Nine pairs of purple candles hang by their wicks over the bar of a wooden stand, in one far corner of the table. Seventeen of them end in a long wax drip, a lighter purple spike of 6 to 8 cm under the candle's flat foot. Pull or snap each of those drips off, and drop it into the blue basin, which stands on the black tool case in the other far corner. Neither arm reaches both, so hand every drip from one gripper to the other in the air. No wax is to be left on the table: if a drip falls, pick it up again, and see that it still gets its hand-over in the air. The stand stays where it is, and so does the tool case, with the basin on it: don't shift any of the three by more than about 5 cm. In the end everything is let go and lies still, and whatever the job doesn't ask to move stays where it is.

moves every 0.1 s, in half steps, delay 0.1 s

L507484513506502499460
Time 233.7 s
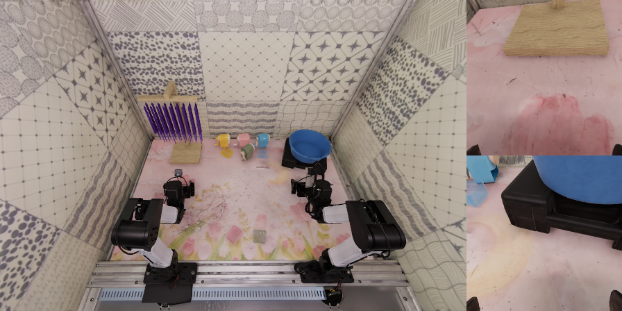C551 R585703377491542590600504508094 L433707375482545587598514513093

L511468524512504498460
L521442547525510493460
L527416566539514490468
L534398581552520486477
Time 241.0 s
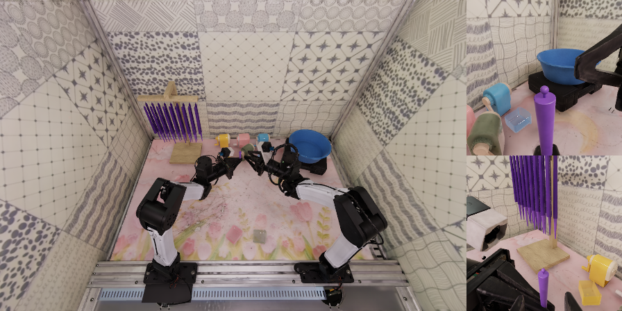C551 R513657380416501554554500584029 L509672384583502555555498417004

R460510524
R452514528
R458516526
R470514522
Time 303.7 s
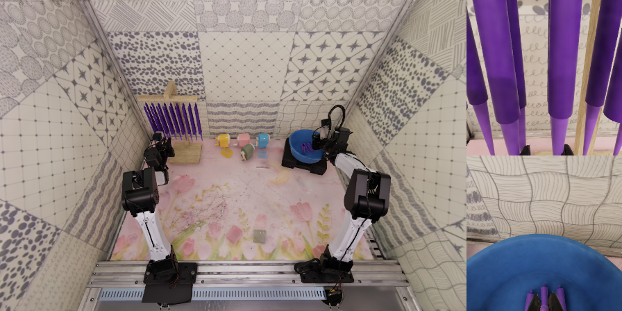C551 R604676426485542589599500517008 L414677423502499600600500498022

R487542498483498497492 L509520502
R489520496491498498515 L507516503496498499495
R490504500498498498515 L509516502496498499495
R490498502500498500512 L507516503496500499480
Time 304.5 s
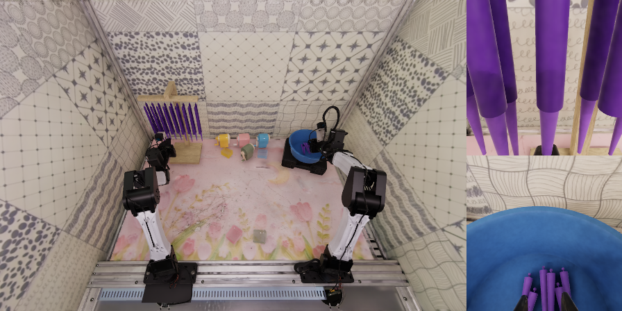C551 R604683426486552584599500517026 L415679424502501600600499498004

R432416466 L500528500
R408392446511492502500 L503538483
R393384431516486507500 L508546466
R384406418519478513500 L537544430491500498497
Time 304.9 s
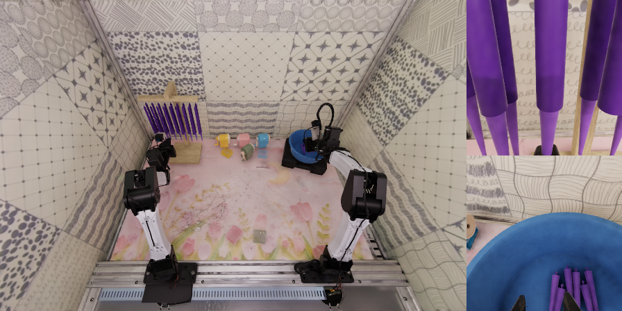C551 R593676422483552584598499520027 L415679423502497600600500498004

R380430417520470517500 L565538402489502498497
R374446418522462520500 L608488396500516500497
R367444422527456523500 L634416405519530502497
R359434423534450526500 L650382420529544503497
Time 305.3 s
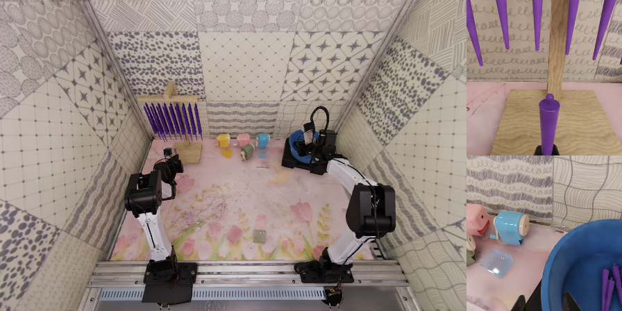C551 R576669409469546583594502534027 L427695408506514599600496494004

R357426422540446527500 L661392426527552501497
R355426422542446527500 L670418432518562501497
R354428420542444527500 L677434435514568499497
R355432422540446527500 L679442437510572500497
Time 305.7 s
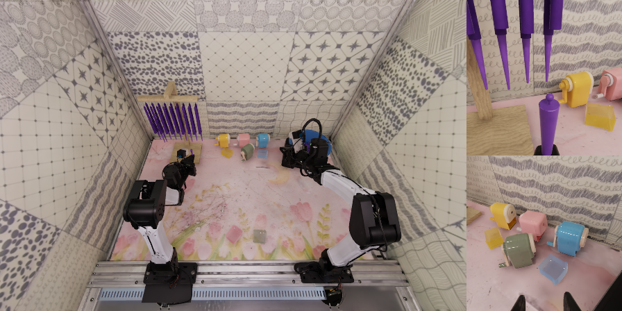C551 R555666398445531578583506556027 L453683399532505595595497469004

R357432422540448527500 L679448437508572500497
R359436423538452527500 L682450440506572501497
R362442427534456526500 L681442447508570498497
R377458442527466521500 L666440454510560498497
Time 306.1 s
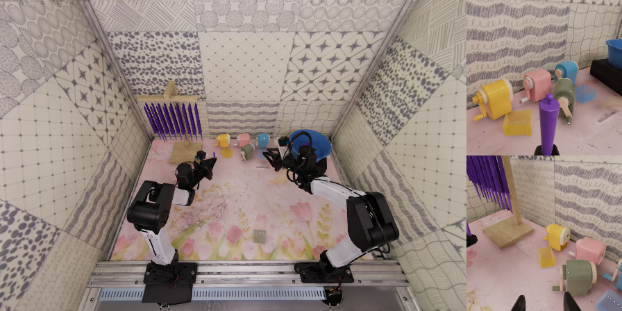C551 R533661388425513565565503576027 L482679391563505577578496437004

R395474453517476515500 L651450457508550498497
R425484468510486510500 L612470466504536501497
R445482480508494509500 L579486477502524502497
R472480493505500507500 L540492488500514502497
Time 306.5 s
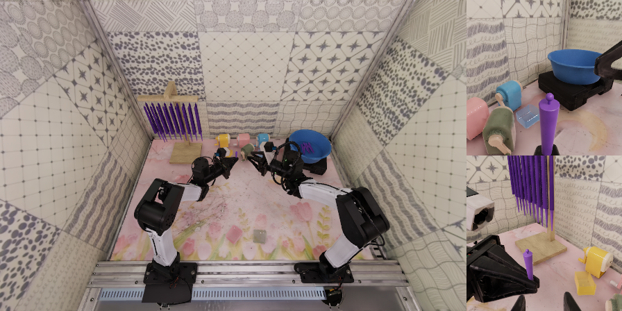C551 R516659381416504553554500584027 L506672385581502559559497419004

R487480498503502507500 L515492495502506502497
R494478501503502506500 L504486497504504501497
R496478501503502506500 L501484496506504499497
R494480499503502506500 L500482498506504499497
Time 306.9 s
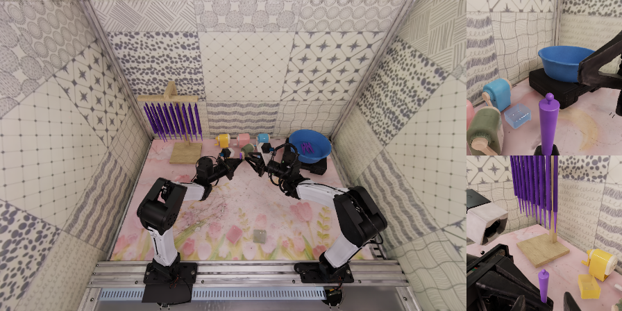C551 R514660380416504554554500584027 L509674384582504556557496418004

R494480499503500506500 L502482498508504498497
R493480497503500506500 L502482498508502498497
R496482499 L500484498506502499497
R498490498 L500486498506500499497
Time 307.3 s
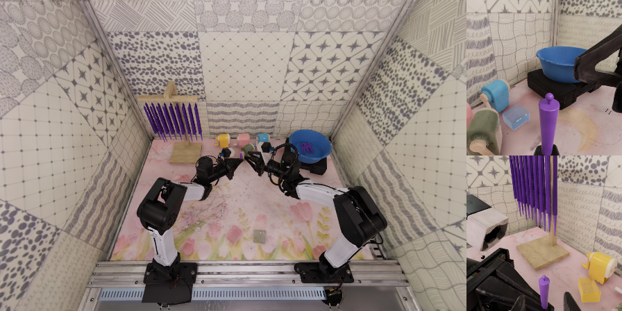C551 R514658380416502554554500584027 L509673384583503555556496417004

R500494498 L498486498
L498488500
L498488500
L498490500
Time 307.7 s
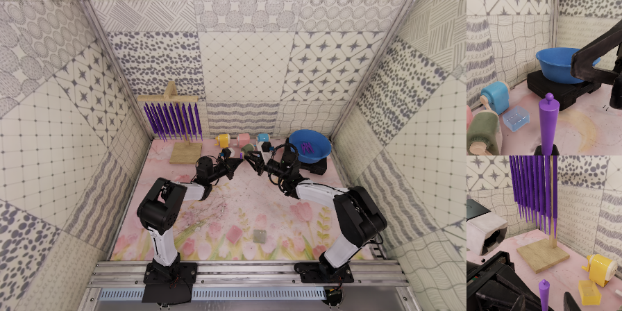C551 R513657380416501554554500584027 L510673384583502555555497417004

L498494498
L498494498
L498494500
L498496500
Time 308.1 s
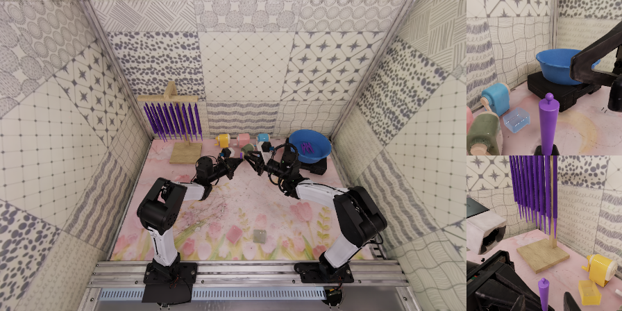C551 R513657380416501554554500584027 L509672384583502555555498417004

L498496500
L498496498
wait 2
L498504500
L500506500
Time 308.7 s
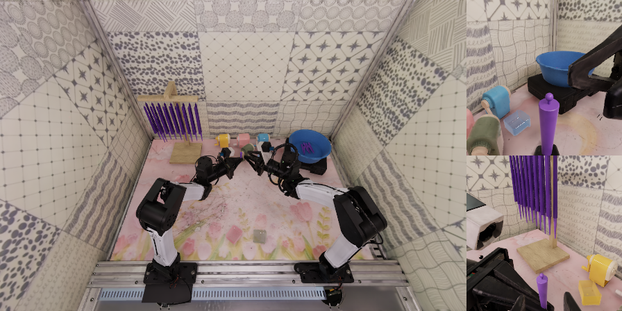C551 R513657380416501554554500584027 L509671384583501555555498417004

L500506500
L500506500
R489500504 L500506500
R476502511 L500506500
R459508522 L500506500
R449520532 L500506500
R456540537495502497500 L500506500
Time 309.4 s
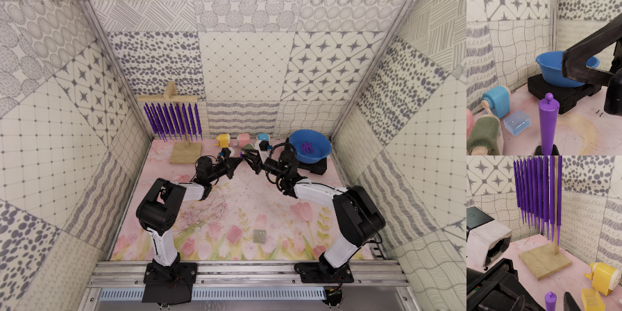C551 R509654381415498553553499585027 L509671384583501555555498417004

R466550533493502497500 L500506500
R482538524495502497500 L500506500
R491524518 L500506500
R494516511 L500506500
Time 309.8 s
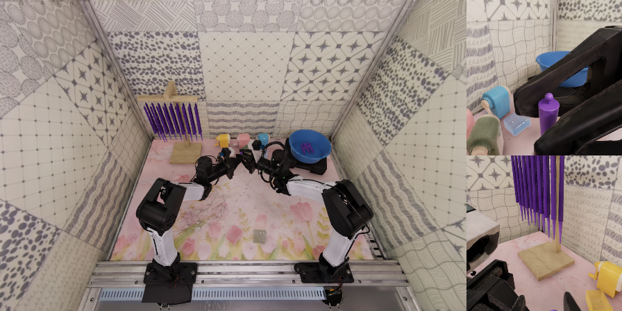C551 R505659384415501553553500585027 L509671384583501555555498417004

R496514511 L500504500
R496516511 L500506500
R496516509 L500506500
R497514507 L500506500
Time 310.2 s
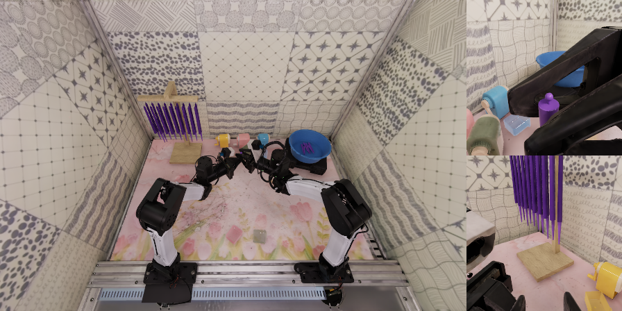C551 R504659385416501554554500584027 L509671384583501555555498417004

R498508502 L500506500
R500500500500500500472 L500504500
R500498500500500500472 L500504500
R500498498500500500489
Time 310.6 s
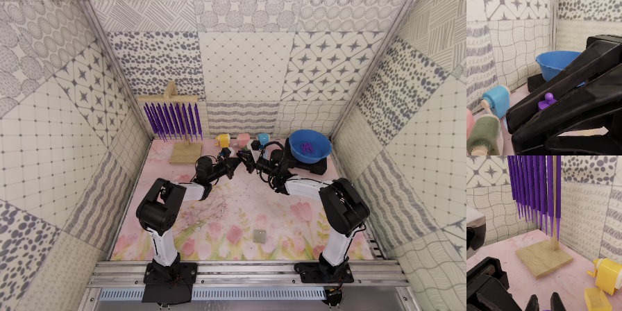C551 R504661386416502554554500584009 L509671384583501555555498417004

R497498496500498500493 L500504500
R497498496500498500493
R497498496500498500493
L500504500498500500519
L498504498498500500519
R520498510 L473504495500498500515
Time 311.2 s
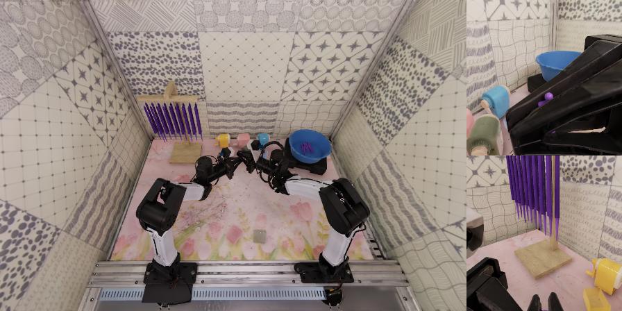C551 R504661386416501555555500584008 L509671384583501555555498417014

R543500522 L449504491500496500500
R585500541498506498493 L404500500502484500500
R623498556496516499493 L377480505508476498500
R648496559493526495493 L352464516514464497500
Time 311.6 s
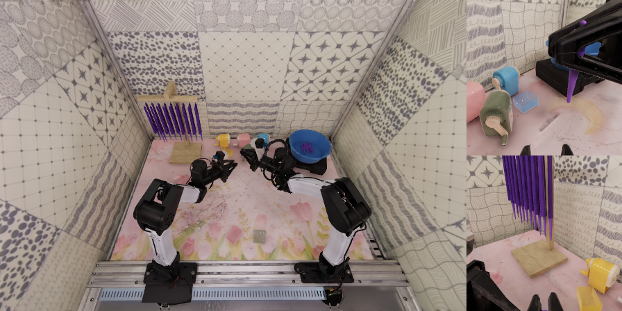C551 R511661390417501556556500583008 L499678384579507561561494421021

R659496553491530494493 L344460526516456497500
R663494544486536492493 L340470537516448499500
R667498541484540491493 L338478546514442499500
R667510541482546489493 L335480552512438500500
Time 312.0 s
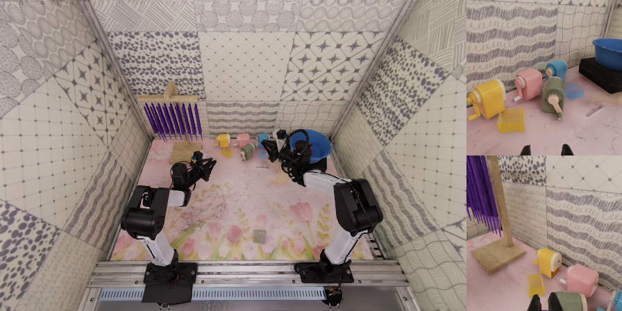C551 R537658401429504570571501571008 L473678388562506578578495438021

R668518545479550488493 L334482557513436502500
R672518548479552488493 L333488563511436502500
R677508551481554487493 L332496567508438500500
R679504553484554489493 L331494575508442500500
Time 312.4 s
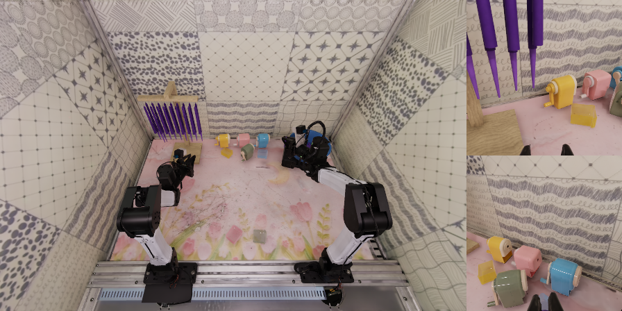C551 R562660410448513585586503552008 L447679396533506594594497467021

R677510553484552489493 L330486580511444502500
R662528550482544491493 L346484577511458502500
R650548546480538492493 L363486571511472502500
R614554533480528494493 L398488554508486500500
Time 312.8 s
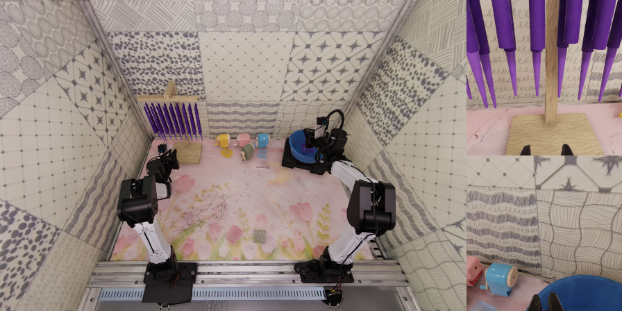C551 R589656419471517594596500529008 L420681408506504600600499494021

R586546522483520495493 L431492542504496499500
R549530509487512496493 L470492524
R529520503491508498493 L495490517
R516518499494504499493 L504492511
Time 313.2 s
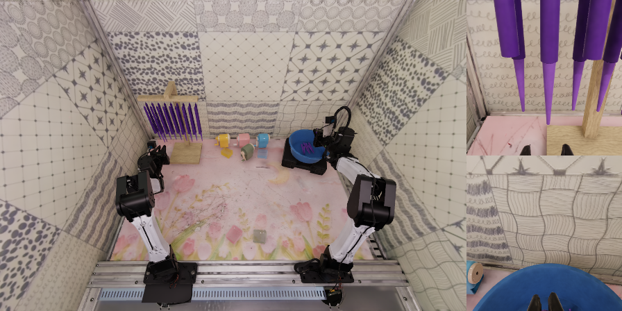C551 R601660423481523595598500520008 L408681413500503600600499500021

R514520499494504499493 L504492509
R514518499494504499493 L504490509
R512518500494504499493 L502490510
R510516498 L502492508
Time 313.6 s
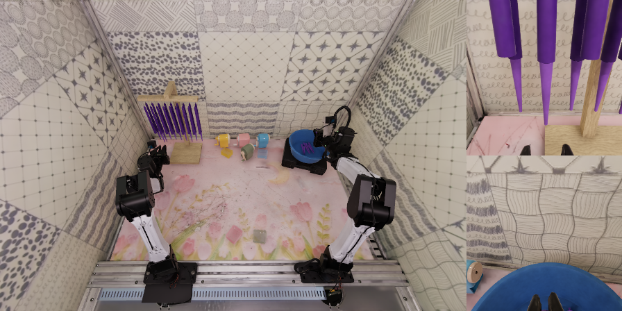C551 R601661423481524595598500519008 L408681414501503600600499499021

R510512498 L501496506
R508506498
R506504499
hold
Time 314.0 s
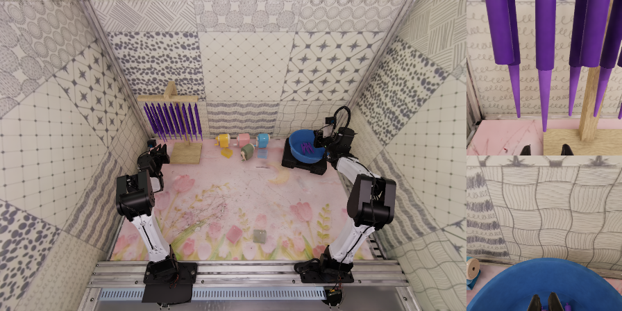C551 R602662422482526595598500518008 L408681415502502600600499498021

hold
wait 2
R499522504494500499493 L499502518
R498542509485500497493 L499506539
R497570515471500495493 L500508553
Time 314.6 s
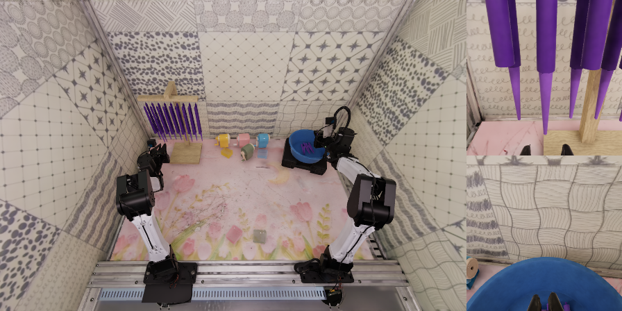C551 R603664423483527595598500518008 L408680416502501600600499498021

R495584517460498493493 L504510552
R495582515460498492493 L506510533
R490582510462498493493 L507508515
R486566501473498495493 L505508503
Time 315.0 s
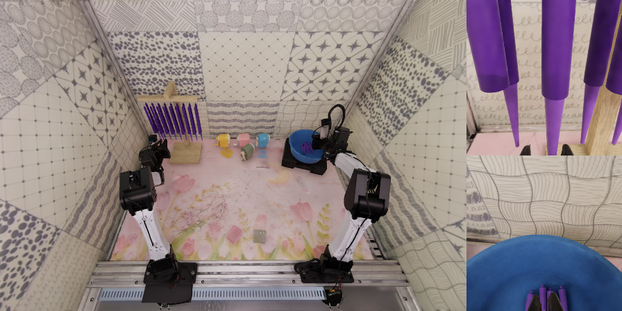C551 R605675426485542589599500517008 L408681423503501600600499497021

R485546497483498497493 L502506502
R487522494491498498515 L502504502498496500496
R487508498498498498515 L502504502
R487502498500498500512 L504504501500498500480
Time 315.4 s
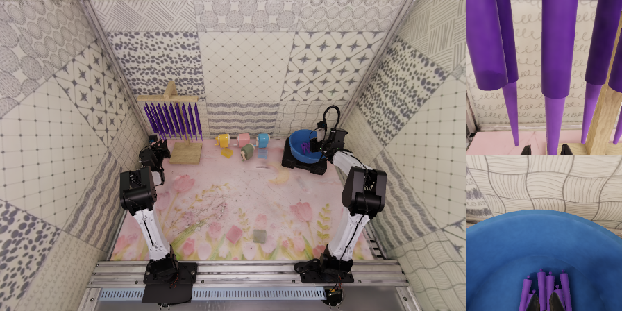C551 R604682426486551585599500516015 L407681424502502600600499498020

R485500499 L504502499500498500482
R479486496500496500506 L502502500500500500494
R472472491500496500506
R453452479 L500512498
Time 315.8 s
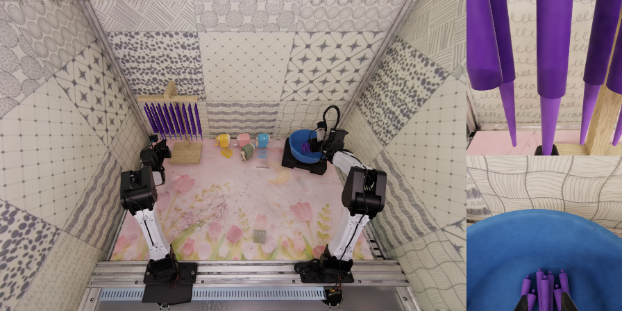C551 R604683426486551585599500516026 L408681424502502600600499498003

R439430469 L500522498
R418406453507494503500 L505530483
R404394437511490506500 L508538468
R394408425514482510500 L535536436
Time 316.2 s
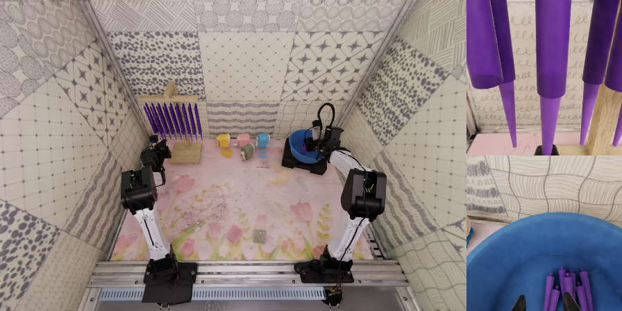C551 R595677423484552584598499519027 L408681423502499600600500498003

R389428422515476513500 L557534414491500498498
R385446422518468517500 L597510402492512500498
R379446424524462520500 L625442409509522502498
R374442427529456523500 L642400424521534504498
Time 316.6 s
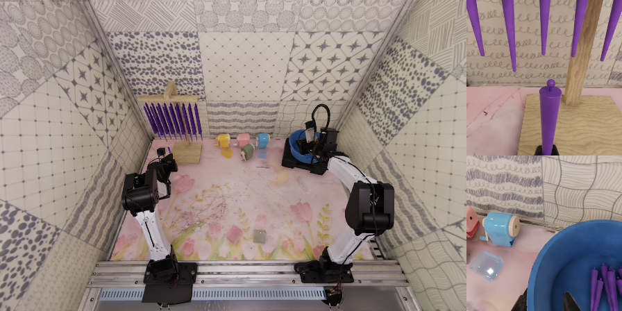C551 R580669411473547584595501530027 L419695410504512599600496496003

R368432428535452524500 L649402430523542504498
R364428429537450525500 L657424437517550503498
R364430427540448527500 L661444438511556502498
R363432425538448527500 L666448443508560500498
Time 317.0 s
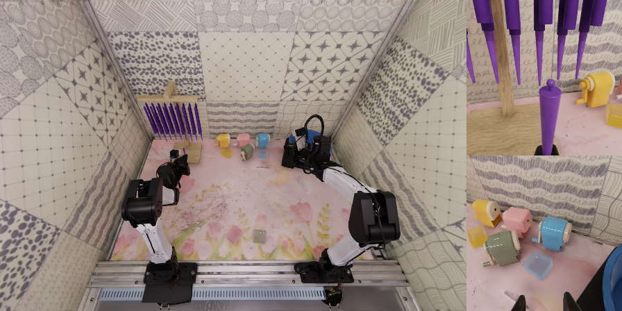C551 R561667401452536580586505550027 L443684400525505597597497475003

R365434424538448527500 L668452443506564501498
R365434424537450525500 L671458445504564501498
R365436422537452525500 L671462447504564501498
R370442427533458524500 L670458453504562501498
